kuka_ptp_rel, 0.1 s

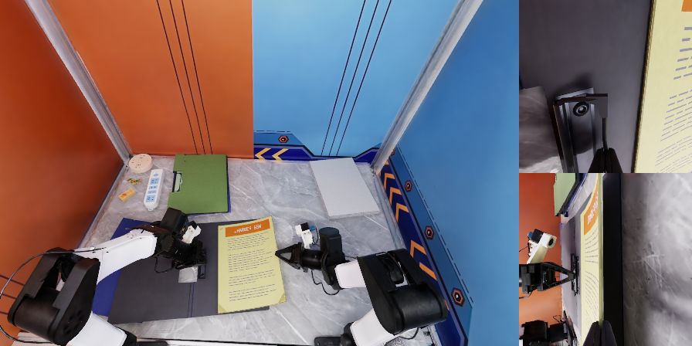R joints 10 94 19 34 -53 47, 265 -123 48, 32 86 -39, 1 -42 -91, 2. L joints -18 95 47 -31 29 -25, 254 132 26, 2 -52 -85, 6 -85 52, 4. Camera -56 -40 835, 65 -2 -76, -2 -100 1

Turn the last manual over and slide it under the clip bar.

R: PTP_REL {A1 -0.06, A2 1.09, A3 -0.16, A4 1.21, A5 -0.04, A6 -0.10}
R: GRIP(0.0)
L: GRIP(0.0)
